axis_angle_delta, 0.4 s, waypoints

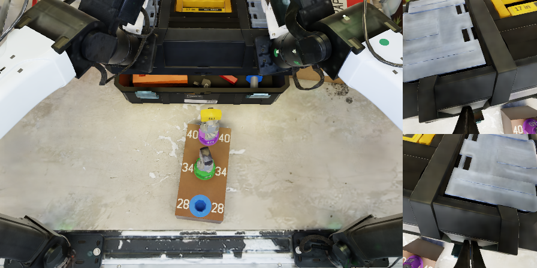R 364 -139 210, 50 10 -86, 22 -98 2, 0. L 368 117 217, 53 -12 -84, -23 -97 -1, 0. Camera 4 9 721, 35 -2 -94, -1 -100 2

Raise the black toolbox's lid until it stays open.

right position: 5.8 0.4 5.6; rotation: 0.33 -0.95 -0.03 8.4
left position: 5.8 -0.2 5.1; rotation: -0.25 -0.97 0.06 7.4
